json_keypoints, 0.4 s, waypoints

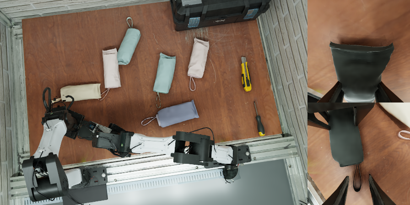R 166 183 35, 31 39 -87, 78 -62 0, 46. L 219 312 20, -1 -1 -100, 87 -50 0, 54. Camera 67 4 1193, 17 -3 -98, -15 -99 1
{"right": {"points": [128.2, 136.5, 138.8, 139.9, 203.8, 34.8, 191.3, 162.9, 34.9]}, "left": {"points": [219.7, 312.3, 139.7, 250.8, 293.3, 19.5, 186.8, 330.1, 19.8]}}

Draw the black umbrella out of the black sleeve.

{"right": {"points": [126.0, 139.8, 122.5, 139.2, 207.7, 19.2, 189.7, 167.1, 19.3]}, "left": {"points": [219.7, 312.3, 139.7, 246.3, 296.0, 19.6, 191.3, 327.7, 19.8]}}
